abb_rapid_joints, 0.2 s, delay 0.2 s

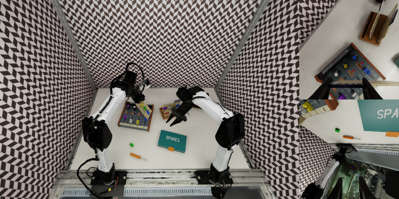R joints 25 107 99 -87 -48 49, 250 -50 209, -38 63 -68, -55 -74 -38, 24. L joints -18 105 106 -57 13 33, 431 124 237, 42 -39 -82, -79 -60 -13, 49. Camera -123 71 879, 64 0 -77, -1 -100 0
T_ROB_R: MoveAbsJ [24.7,107.3,98.8,-87.5,-47.8,49.1], vmax, fine, tool0;
T_ROB_R: g_MoveTo 24.4;
T_ROB_L: MoveAbsJ [-18.0,105.5,106.0,-57.3,12.8,32.7], vmax, fine, tool0;
T_ROB_L: g_MoveTo 49.3;

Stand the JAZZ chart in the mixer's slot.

T_ROB_R: MoveAbsJ [24.7,107.3,98.8,-87.5,-47.7,49.1], vmax, fine, tool0;
T_ROB_R: g_MoveTo 24.5;
T_ROB_L: MoveAbsJ [-12.0,121.6,120.7,-53.5,-0.1,1.7], vmax, fine, tool0;
T_ROB_L: g_MoveTo 6.5;
